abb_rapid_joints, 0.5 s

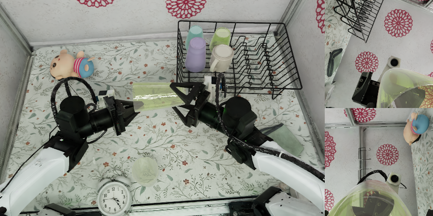R joints 30 69 32 32 -22 91, 299 -51 258, 60 80 -4, -4 -3 -100, 93. L joints -22 74 35 27 43 -102, 292 56 228, 40 -90 -15, 36 0 93, 7. Camera -40 -3 835, 47 -1 -88, -7 -100 -2
T_ROB_R: MoveAbsJ [30.1,69.3,32.1,32.4,-22.2,90.9], vmax, fine, tool0;
T_ROB_R: g_MoveTo 92.5;
T_ROB_L: MoveAbsJ [-22.5,74.0,34.6,27.4,42.5,-102.1], vmax, fine, tool0;
T_ROB_L: g_MoveTo 7.2;

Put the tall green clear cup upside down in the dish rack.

T_ROB_R: MoveAbsJ [30.5,70.8,32.2,35.5,-20.8,91.3], vmax, fine, tool0;
T_ROB_R: g_MoveTo 92.9;
T_ROB_L: g_MoveTo 0.0;
